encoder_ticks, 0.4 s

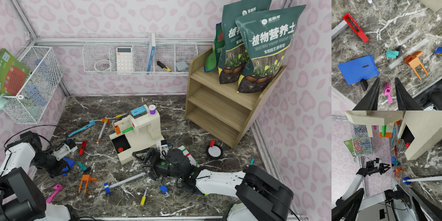R joints 53 82 31 40 -16 88, 212 55 168, 35 91 -21, -11 -18 -98, 94. L joints 32 83 55 -62 16 68, 224 389 79, 15 -23 -96, -60 -79 10, 29. Camera -122 -55 879, 64 0 -77, -1 -100 -1
2651,2983,2395,2499,1869,3054,94,2413,2991,2677,1348,2228,2826,29

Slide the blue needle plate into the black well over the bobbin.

2651,2983,2395,2499,1869,3054,94,2458,3037,2704,1375,2109,2774,29
